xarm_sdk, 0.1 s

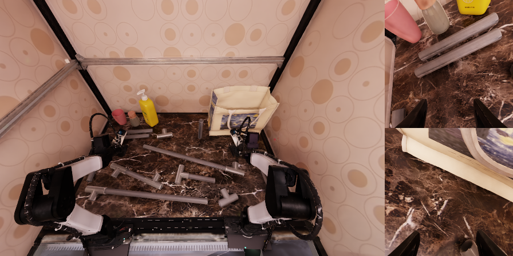R 391 -344 79, 69 1 -72, 30 -92 27, 70. L 432 335 85, 77 -1 -64, -28 -90 -33, 58. Camera -55 -51 795, 64 -4 -77, -6 -100 1
right.set_servo_cartesian([391.1, -343.9, 78.6, 159.4, -39.4, 31.4])
right.set_gripper_position(630)
left.set_servo_cartesian([432.0, 334.6, 84.5, -152.6, -44.2, -37.2])
left.set_gripper_position(519)

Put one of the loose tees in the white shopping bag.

right.set_servo_cartesian([381.7, -362.8, 70.5, 161.5, -26.9, 39.8])
right.set_gripper_position(603)
left.set_servo_cartesian([441.8, 328.7, 75.6, -155.8, -35.3, -48.8])
left.set_gripper_position(395)
